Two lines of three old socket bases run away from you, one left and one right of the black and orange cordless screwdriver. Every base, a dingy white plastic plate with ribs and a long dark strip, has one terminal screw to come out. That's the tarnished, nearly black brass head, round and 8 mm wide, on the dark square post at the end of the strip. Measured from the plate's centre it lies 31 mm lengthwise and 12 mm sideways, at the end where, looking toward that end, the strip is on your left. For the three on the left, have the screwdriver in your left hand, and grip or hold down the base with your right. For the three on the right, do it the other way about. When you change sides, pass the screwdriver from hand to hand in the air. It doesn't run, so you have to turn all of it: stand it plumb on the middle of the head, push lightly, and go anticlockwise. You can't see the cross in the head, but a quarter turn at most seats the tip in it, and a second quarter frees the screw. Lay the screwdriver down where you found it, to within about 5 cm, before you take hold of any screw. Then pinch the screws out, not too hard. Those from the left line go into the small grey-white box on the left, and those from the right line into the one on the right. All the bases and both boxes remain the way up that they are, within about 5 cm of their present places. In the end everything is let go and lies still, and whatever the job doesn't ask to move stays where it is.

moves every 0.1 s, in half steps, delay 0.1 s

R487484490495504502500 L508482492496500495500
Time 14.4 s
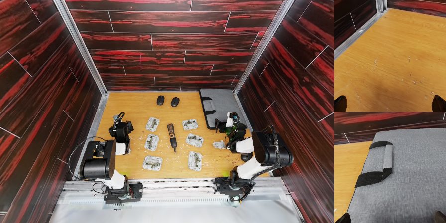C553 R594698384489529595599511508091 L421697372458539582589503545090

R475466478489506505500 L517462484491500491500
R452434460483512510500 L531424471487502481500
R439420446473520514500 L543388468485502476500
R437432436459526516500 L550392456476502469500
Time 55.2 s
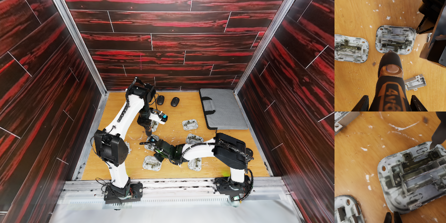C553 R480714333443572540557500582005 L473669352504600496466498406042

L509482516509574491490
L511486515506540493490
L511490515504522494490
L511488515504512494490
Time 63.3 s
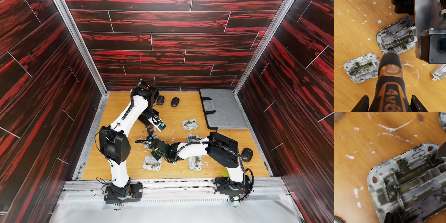C553 R477717337448574543563499578005 L475674355501600497435498424042

R554574474487496471500 L497526497489500505490
R554574474487496471500 L497526497489500505490
R554574474487496471500 L497524497491500504490
R554574474487496471500 L497526497491500504490
R554574474487496471500 L497526497489500505490
R554574474487496471500 L497524497491500504490
R552574475487496471500 L497524497491500504490
R555574476487496471500 L497524497491500504490
R554574474487496471500 L497522497491500504490
R552574475487496471500 L498522496491500504490
R554574474487496471500 L498522496492452506490
R554574474487496471500 L498522496492404506490
R554574474487496471500 L497522497492366508490
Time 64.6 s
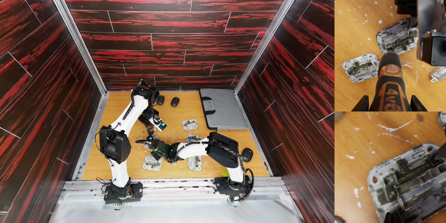C553 R477717337448574543563499578005 L475674356501600497448498415042

R552574475487496471500 L496522495492344508490
R554574474487496471500 L495522493492334508490
R554574474487496471500 L500500500500500500490
R554574474487496471500 L500500500500500500490
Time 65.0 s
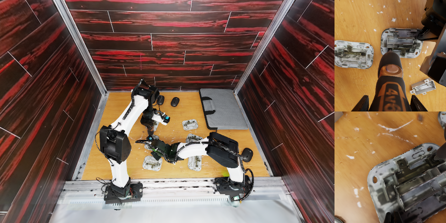C553 R477717337448574543563499578005 L476675356502600497490497401042

R554574474487496471500 L500500500500522500490
R555574476487496471500 L500500500500508500490
R554574474487496471500
R554574474487496471500
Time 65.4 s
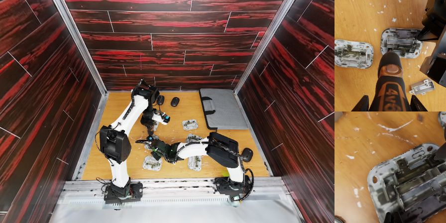C553 R477717337448574543563499578005 L476675356502600497481497402042

R554574474487496471500
R554574474487496471500 L500502500
R554574474487496471500 L499504498
R554574474487496471500 L499508498496500502490
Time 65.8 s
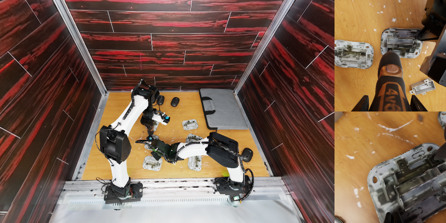C553 R477717337448574543563499578005 L476675356502600497481497402042

R554574474487496471500 L498514496
R554574474487496471500 L498512496495458502490
R554574474487496471500 L498512496495414504490
R554574474487496471500 L498512496495378504490
R554574474487496471500 L498512496495360504490
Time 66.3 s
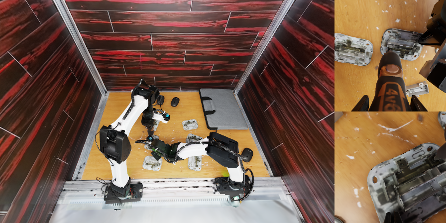C553 R477717337448574543563499578005 L476675357502600498507498400042

R554574474487496471500 L498512496495392504490
R554574474487496471500 L499514494495428504490
R554574474487496471500 L501512493496462502490
R555574476487496471500 L501512493496478502490
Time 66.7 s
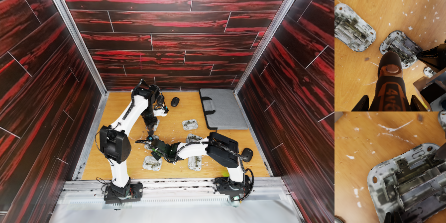C553 R477717337448574543563499578005 L476675357501600499547498412042

R555574476487496471500 L501512493496486502490
R554574474487496471500 L501512493496490502490
R553574472487496471500 L501512493496494502490
R554574474487496471500 L501512493496494502490
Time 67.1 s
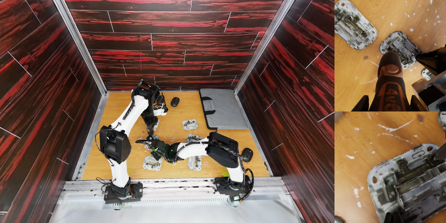C553 R477717337448574543563499578005 L476675357501600499550498414042

R554574474487496471500 L501512493496494502490
R554574474487496471500 L501512493496460502490
R554574474487496471500 L501512493496426502490
R552574475487496471500 L499512494496400502490
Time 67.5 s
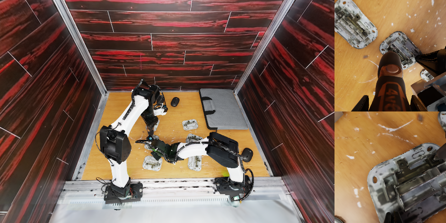C553 R477717337448574543563499578005 L476675357501600499560499420042

R555574476487496471500 L501512493497386503490
R554574474487496471500 L501512493497378503490
R554574474487496471500 L501512493497374503490
R554574474487496471500 L501512493496406502490
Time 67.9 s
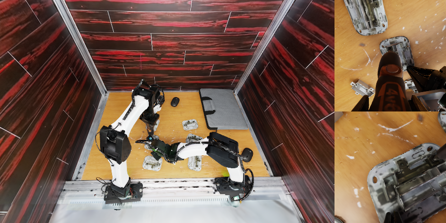C553 R477717337448574543563499578005 L475675358500600501592501462042

R554574474487496471500 L504514494496438500490
R554574474487496471500 L504514494496466500490
R554574474487496471500 L504514494494480501490
R554574474487496471500 L505516496494486501490
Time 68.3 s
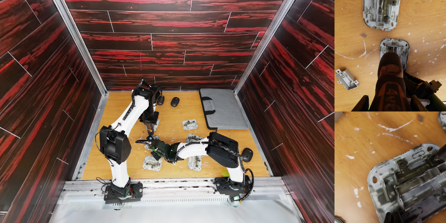C553 R477717337448574543563499578005 L475674358499600501599501483042

R554574474487496471500 L505514496494490501490
R554574474487496471500 L505514496494492501490
R554574474487496471500 L505514496494492501490
R554574474487496471500 L505514496494464501490
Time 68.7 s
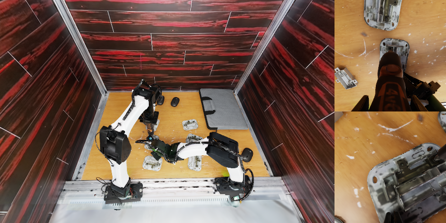C553 R477717337448574543563499578005 L475674358499600501599501485042

R554574474487496471500 L505514496496434502490
R554574474487496471500 L505516496496408502490
R554574474487496471500 L505516496495396502490
R552574475487496471500 L505518496494420501490
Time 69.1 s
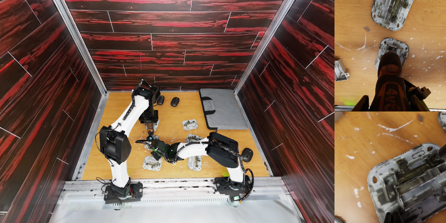C553 R477717337448574543563499578005 L474674358498600502598502517042

R554574474487496471500 L505518498494448501490
R554574474487496471500 L505520498494470501490
R552574475487496471500 L505520498494482501490
R555574476487496471500 L508520499494490501490
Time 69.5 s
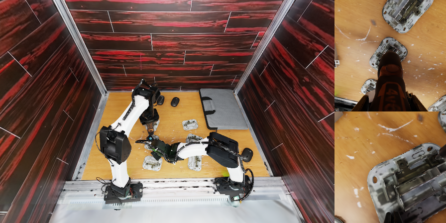C553 R477717337448574543563499578005 L474674358498600502593502537042

R555574476487496471500 L508520499494492501490
R554574474487496471500 L508520499494494501490
R553574472487496471500 L506518499494496501490
R554574474487496471500 L508518499494496501490
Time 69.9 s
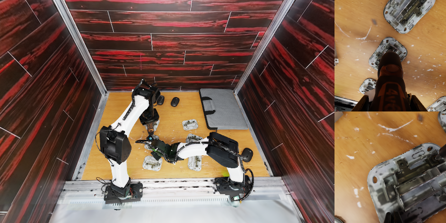C553 R477717337448574543563499578005 L474674358498600502592502538042

R554574474487496471500 L508520499494498501490
R554574474487496471500 L505520498494480501490
R554574474487496471500 L505520498494464501490
R554574474487496471500 L506504499499470498490
R554574474487496471500 L505490502504486498490
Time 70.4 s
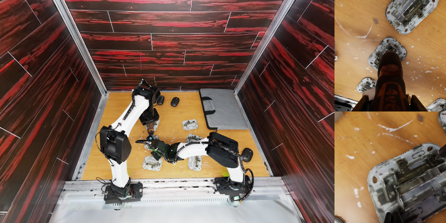C553 R477717337448574543563499578005 L474674358497600501588502547042

R552574475487496471500 L506478504507498497490
R555574476487496471500 L505464507511506495490
R536552482491496480500 L506456504511506495490
R519530489495498489500 L506448504511504495490
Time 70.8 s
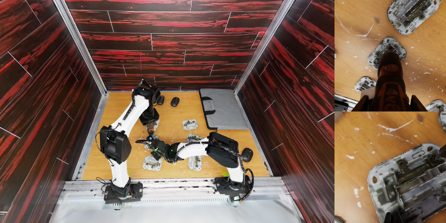C553 R477717337448574543563499578005 L474674358497600501589502546042

R505508496499498498500 L505440502513502494490
R493486503503500507500 L504436500515502494490
R493470503502500505500 L504438498515502494490
R494452501502500505500 L504438498515502494490
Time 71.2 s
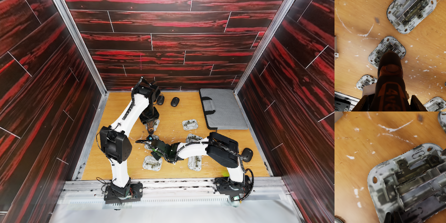C553 R477717337448574543563499578005 L474670358497600501589502546042

R503446497502498505500 L501442508516506491490
R511442491503496507500 L501448517517510490490
R524434490504492509500 L498456536519520487490
R536436488504486509500 L498460549520528487490
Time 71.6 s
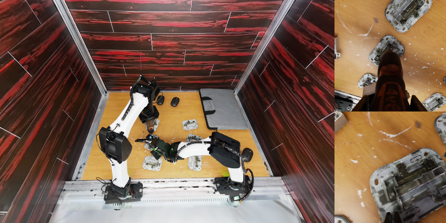C553 R477712337446572544563500578005 L475667358499600503591500541042

R537452505504482509506 L494466566522534486490
R530462524504480509506 L493468573523538488490
R519472548505478511510 L499468568523534488490
R512478558505474511507 L502464558523530488490
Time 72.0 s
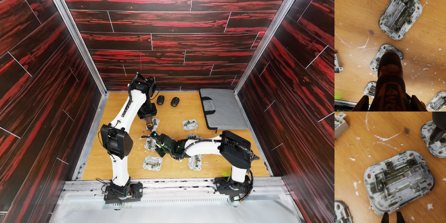C553 R484708341444571542560500580013 L472669366502600504596497526042

R507476560506470515510 L504460540525566491490
R502478558508468514507 L505456526526602495490
R498482555508466514509 L506454519529632500490
R496488556507466512506 L507454516531648502490
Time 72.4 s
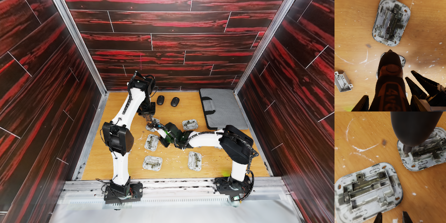C553 R488706355438568540554501584025 L472670369505600504599495487042

R491492559506466513510 L507454516531656502490
R490488561506466515507 L505456515531658502490
R490486561508466514515 L505456515531660502490
R491486559508466514512 L505456515532660503490
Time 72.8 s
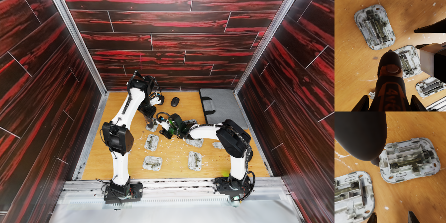C553 R490707368433565534547502588040 L473670368507600502563498422042

R489492555508466514507 L506456515531662502490
R486498548506466513500 L508456514529656502490
R486502524504472509500 L508456514527618497490
R481508511503474507500 L509456516527602497490
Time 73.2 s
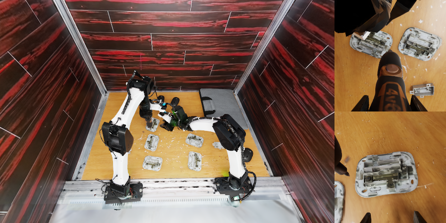C553 R490707381427561530539501592046 L472670368506600502494502400042

R482514504502476505500 L509456516524592496490
R476516504501478506500 L509456516524584496490
R483518505501482506500 L509456516522574495490
R489510500501484506500 L507458512519552494490
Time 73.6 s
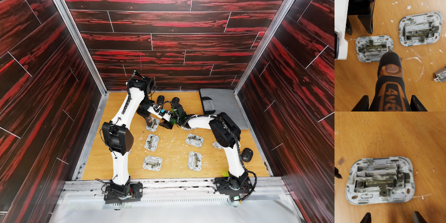C553 R487710383424560526533501595046 L472669368506600502454504411042

R490504498502486505500 L510464513516532493490
R486500498502486505500 L510470513514518492490
R484502498502488505500 L513474514512510493490
R485506500502488505500 L514478516510506493490
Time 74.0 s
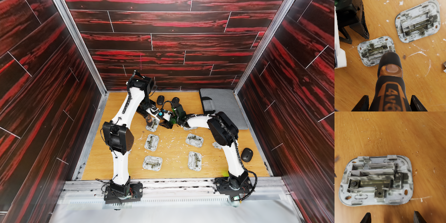C553 R487712385423559524531501595046 L472670369505600501442504418042

R488508497501488506500 L514478518510504493490
R488504497502488505500 L514472516512502493490
R489498496502490505500 L510464513515500494490
R490492493502490505500 L509458509516500493490
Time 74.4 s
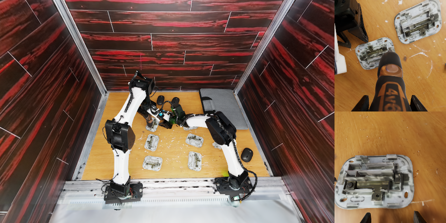C553 R486714385423560523530501595046 L472673370505600498442501419042

R490490493502490505500 L507456510516500493490
R490492493502490505500 L507456510516500493490
R492492492502490505500 L507456510516500493490
R495496493502492504500 L506460508515500494490
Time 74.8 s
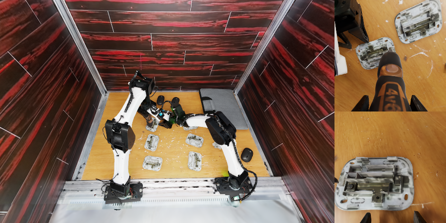C553 R485713385422559522528501596046 L472672370505600500442503419042

R496498495 L507466506512500493490
L505472502508500494490
L504476500507500495490
L504480498507500495490
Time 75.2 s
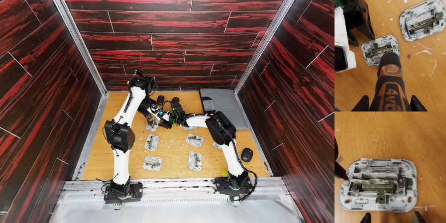C553 R485713384421558520525501597046 L473670371506600503442506419042

L503488497
L501496497
L502508499
L500514500
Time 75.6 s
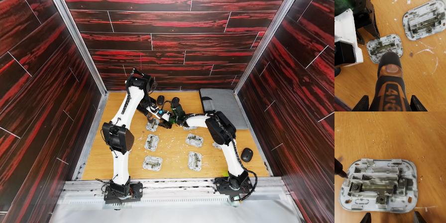C553 R485713384421557520525501597046 L473666371508599507442510419042

L500514500
L499514498
L500512500
L500510500
L501506502
